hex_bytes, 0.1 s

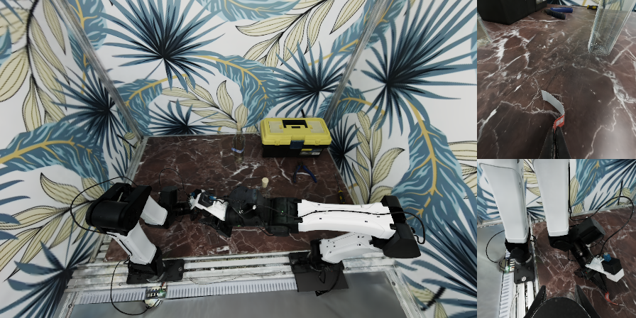R -104 540 212, -89 44 16, 18 1 98, 27. L -137 779 363, 85 39 35, 39 -1 -92, 1. Camera 813, 0 78 63, 100 0 0

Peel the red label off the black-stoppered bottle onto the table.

7D18068158037F7802FFF800800800800800800FFF
